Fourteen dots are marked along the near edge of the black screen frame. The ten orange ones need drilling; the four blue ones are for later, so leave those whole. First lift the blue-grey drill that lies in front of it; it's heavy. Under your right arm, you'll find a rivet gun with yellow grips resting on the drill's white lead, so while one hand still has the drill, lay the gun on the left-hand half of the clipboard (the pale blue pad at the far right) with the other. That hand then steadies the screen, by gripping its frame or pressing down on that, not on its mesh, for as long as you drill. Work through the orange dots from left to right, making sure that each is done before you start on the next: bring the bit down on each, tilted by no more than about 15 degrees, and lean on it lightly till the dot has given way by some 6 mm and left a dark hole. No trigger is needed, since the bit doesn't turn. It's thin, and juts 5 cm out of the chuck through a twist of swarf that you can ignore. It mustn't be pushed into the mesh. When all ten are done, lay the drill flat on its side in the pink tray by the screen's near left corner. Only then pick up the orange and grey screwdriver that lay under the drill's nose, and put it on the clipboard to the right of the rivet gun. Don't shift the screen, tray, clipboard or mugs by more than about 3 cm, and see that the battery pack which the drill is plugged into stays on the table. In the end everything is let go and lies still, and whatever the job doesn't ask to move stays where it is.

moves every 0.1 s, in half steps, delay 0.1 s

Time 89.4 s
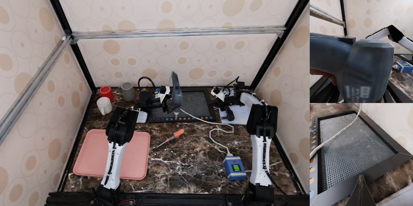C549 R581715430426559533541501591000 L526674405599490511512501401077

R504524493494502494500 L499528504493498502490
R504524493494502494500 L499528504493500502490
R504524493494502494500 L499528504493500502490
R504524493494502494500 L499524504492498504490
R504524493494502494500 L499520504492498504490
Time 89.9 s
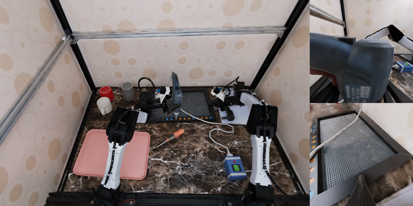C549 R581715430426559533541501591000 L526675405599490512512501401077

R504524493494502494500 L499518502495500503490
R504524493494502494500 L500516500
R504524493494502494500 L501514498
R504524493494502494500 L499512497
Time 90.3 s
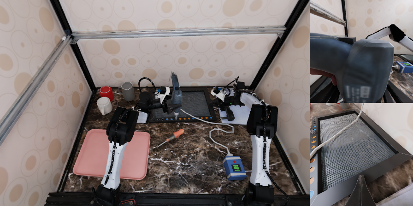C549 R581715430426559533541501591000 L526676405599490513513500401077

R504524493494502494500 L499512497
R504524493494502494500 L501512498
R504524493494502494500 L501512498
R504524493494502494500 L501512498
R504524493494502494500 L501512498
R504524493494502494500 L501512498
R504524493494502494500 L501510498
R504524493494502494500 L501510498
R504524493494502494500 L501510498
R504524493494502494500 L499486497504500499490
R504524493494502494500 L497460495509500497490
R504524493494502494500 L497462495509500497490
R504524493494502494500 L499464496509500497490
R504524493494502494500 L499464496509500497490
R504524493494502494500 L499464496509500497490
R504524493494502494500 L497464495509500497490
R504524493494502494500 L497464495509500497490
R504524493494502494500 L497464495509500499490
R504524493494502494500 L499466496509500499490
R504524493494502494500 L499466496509500499490
R504524493494502494500 L499468497508500496490
R504524493494502494500 L499468497506500496490
R504524493494502494500 L499468497506500496490
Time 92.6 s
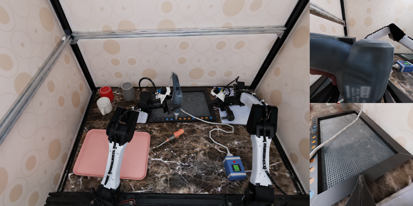C549 R581715430426559533541501591000 L526676405599491512512501401077

R504524493494502494500 L499470497506500496490
R504524493494502494500 L499470497506500496490
R504524493494502494500 L499470497506500496490
R504524493494502494500 L499470497506500496490
R504524493494502494500 L499472497506500496490
R504524493494502494500 L499472497505500497490
R504524493494502494500 L499472497505500497490
R504524493494502494500 L498474499508500496490
R504526493494502494500 L498478499505500497490
